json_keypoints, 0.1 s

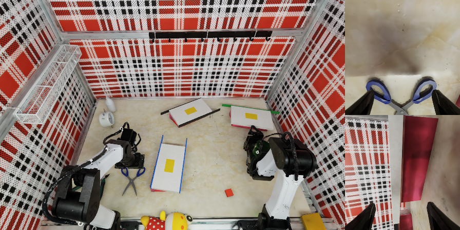R 431 -354 75, 97 -18 -17, -17 0 -99, 71. L 273 257 44, 17 -2 -99, -3 -100 1, 79. Camera -112 57 890, 63 0 -77, -1 -100 -1
{"right": {"points": [314.8, -332.9, 94.7, 439.0, -354.0, 119.3, 423.4, -354.2, 29.7]}, "left": {"points": [252.9, 258.4, 162.0, 271.7, 206.9, 44.3, 274.3, 306.2, 43.2]}}

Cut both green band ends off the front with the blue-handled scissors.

{"right": {"points": [320.4, -335.9, 102.5, 442.0, -361.0, 134.9, 432.7, -358.6, 44.8]}, "left": {"points": [249.7, 257.2, 164.0, 262.7, 206.0, 45.4, 264.3, 304.8, 44.1]}}
